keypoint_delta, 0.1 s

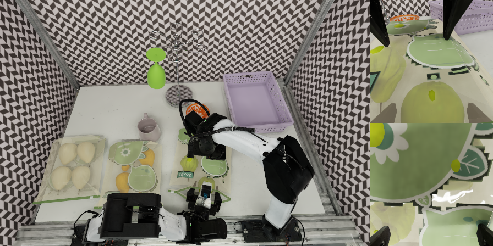R 66 779 354, 1 100 6, 100 0 -10, 94. L 63 819 243, 22 25 94, 97 2 -23, 80. Camera 861, -2 83 55, 100 2 0

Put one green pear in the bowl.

R503527499512506481511493480 L502506505463499508544504490
